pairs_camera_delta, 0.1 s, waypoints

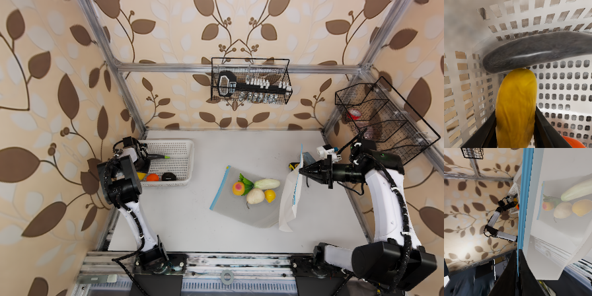R 278 79 664, -86 2 52, 38 70 61, 3. L -417 111 1019, -14 37 92, 99 13 10, 43. Camera 889, 0 -63 -78

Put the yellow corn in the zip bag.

R: position x=+0 y=+0 z=+0 rotation rx=+0.0 ry=+0.3 rz=-0.2 grip=-3 | L: position x=+10 y=-24 z=-45 rotation rx=-0.3 ry=+0.1 rz=+0.4 grip=-4
